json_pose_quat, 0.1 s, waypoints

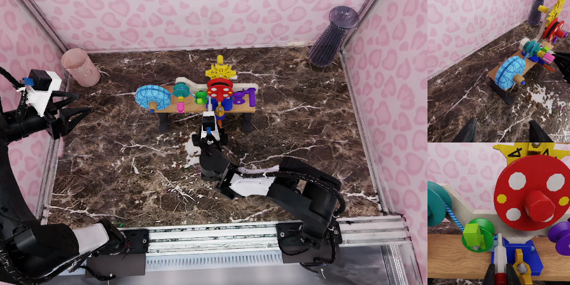R 350 -6 181, 100 -3 -2, -3 -100 3, 12. L 321 312 328, 59 -67 -46, -75 -66 1, 50. Camera 5 -2 879, 34 -1 -94, -4 -100 0
{"right": {"position": [0.350, -0.006, 0.181], "rotation": [0.020, 0.713, 0.002, 0.701], "gripper": 0.012}, "left": {"position": [0.321, 0.312, 0.328], "rotation": [0.217, 0.780, -0.348, 0.472], "gripper": 0.050}}

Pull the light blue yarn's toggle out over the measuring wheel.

{"right": {"position": [0.351, -0.005, 0.199], "rotation": [0.007, 0.706, -0.011, 0.708], "gripper": 0.000}, "left": {"position": [0.320, 0.311, 0.328], "rotation": [0.220, 0.780, -0.347, 0.472]}}
